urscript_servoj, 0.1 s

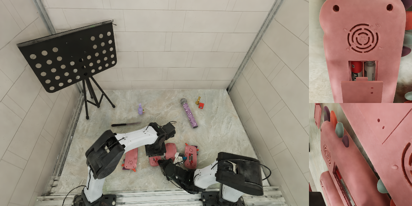R joints 70 97 19 40 25 110, 184 -11 32, 65 52 -56, -44 -34 -83, 0. L joints -52 113 81 -58 0 -61, 218 17 59, -1 0 -100, 14 -99 0, 23. Camera -106 53 902, 63 -4 -78, -3 -100 3
servoj([1.2153, 1.6890, 0.3325, 0.6906, 0.4448, 1.9274]) # right
rq_move(255) # right
servoj([-0.9137, 1.9694, 1.4090, -1.0144, -0.0070, -1.0699]) # left
rq_move(186) # left

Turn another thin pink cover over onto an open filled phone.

servoj([1.2155, 1.6952, 0.3306, 0.6720, 0.4441, 1.9251]) # right
servoj([-0.9152, 1.9898, 1.3838, -0.9736, 0.0034, -1.0799]) # left
rq_move(255) # left
